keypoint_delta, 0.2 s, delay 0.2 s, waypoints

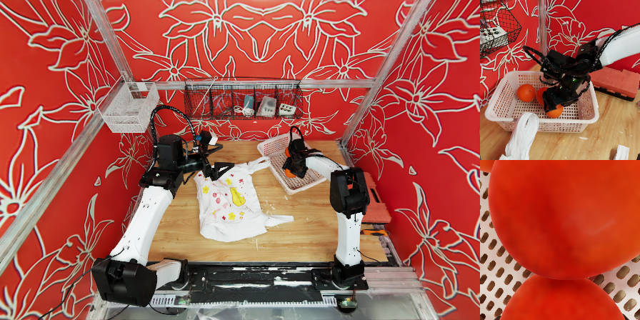R 270 828 616, 0 92 39, 86 19 -46, 68. L -57 508 445, 88 18 43, 44 -3 -90, 92. Camera 875, -1 77 64, 100 1 0

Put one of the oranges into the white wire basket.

R506506500511502494490497506 L500500499499502503498501502
